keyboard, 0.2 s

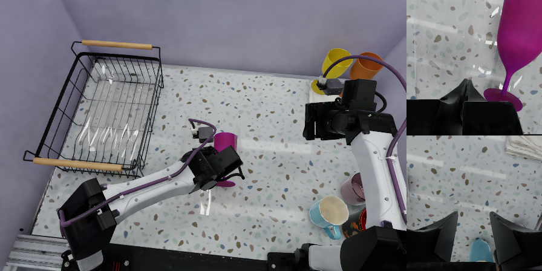R 327 684 350, -5 84 54, 100 0 9, 56. L -7 792 266, -9 82 57, 99 2 12, 0. Camera 867, 0 90 44, 100 0 0

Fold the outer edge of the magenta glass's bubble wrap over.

R> x1 L> a29 f13 w1
